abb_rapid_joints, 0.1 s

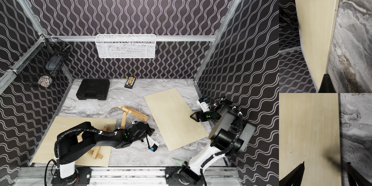R joints -38 109 71 -45 -34 -50, 345 -457 50, 44 37 -82, 30 -92 -25, 75. L joints -63 115 56 25 -2 88, 242 -148 44, 42 -72 -55, -27 48 -83, 0. Camera -56 -62 800, 63 0 -78, 0 -100 0
T_ROB_R: MoveAbsJ [-38.2,108.9,71.0,-44.7,-34.0,-50.4], vmax, fine, tool0;
T_ROB_R: g_MoveTo 74.5;
T_ROB_L: MoveAbsJ [-62.9,114.9,56.3,25.2,-2.5,88.4], vmax, fine, tool0;
T_ROB_L: g_MoveTo 0.0;

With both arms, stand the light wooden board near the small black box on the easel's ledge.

T_ROB_R: MoveAbsJ [-37.9,108.6,71.4,-43.4,-32.8,-50.2], vmax, fine, tool0;
T_ROB_R: g_MoveTo 75.5;
T_ROB_L: MoveAbsJ [-62.9,115.1,56.4,25.0,-2.5,88.5], vmax, fine, tool0;
